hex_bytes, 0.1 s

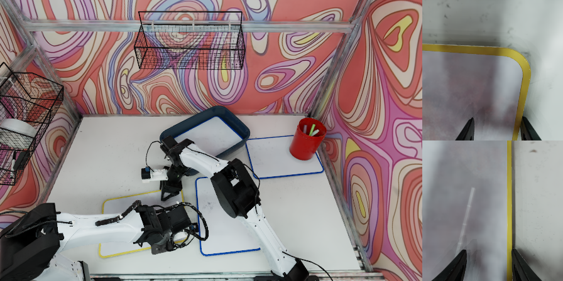R -183 848 437, -49 82 -30, -21 22 95, 51. L -159 849 271, -3 97 24, 21 25 -95, 49. Camera 868, 0 77 63, 100 0 0

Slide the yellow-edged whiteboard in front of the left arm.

82A82580C7D983B8277987B47CC80C80182282C848
